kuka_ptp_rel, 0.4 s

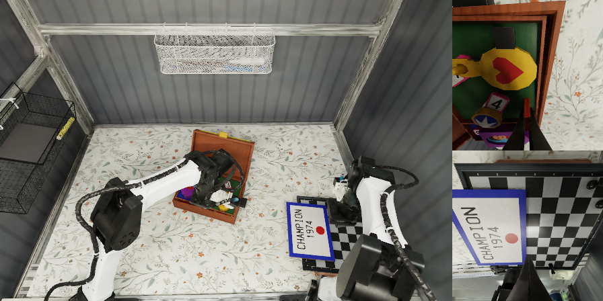R joints -24 79 63 -74 0 -16, 204 -390 128, -1 0 -100, -12 -99 0, 0. L joints -44 123 102 -65 -7 64, 321 19 69, 13 5 -99, -94 32 -11, 8. Camera -122 -49 882, 63 -1 -77, -2 -100 0

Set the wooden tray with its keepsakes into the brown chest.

L: PTP_REL {A1 0.28, A2 -2.84, A3 -4.90, A4 2.78, A5 1.16, A6 0.69}
L: GRIP(0.0)
